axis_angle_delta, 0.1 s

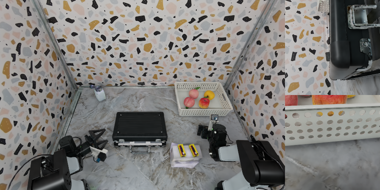R 367 -340 63, 87 -19 -45, -17 -98 8, 94. L 273 251 106, 67 -73 -14, -23 -2 -97, 82. Camera -126 47 873, 67 0 -74, 1 -100 0

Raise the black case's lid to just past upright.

left position: 1.5 -1.4 -1.1; rotation: -0.51 0.85 -0.16 0.4; gripper: 8.0
